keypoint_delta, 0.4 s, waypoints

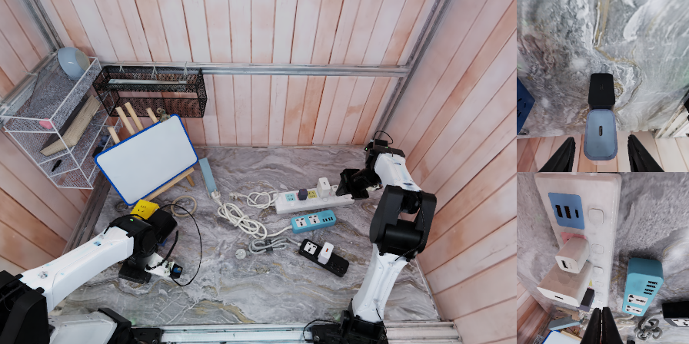R 293 766 541, -37 91 19, 16 27 -95, 0. L -337 785 283, -39 92 5, -16 -1 -99, 48. Camera 872, 1 77 64, 100 -1 0

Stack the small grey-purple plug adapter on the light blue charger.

R500500500499499504501501496 L572432528637517474635515494
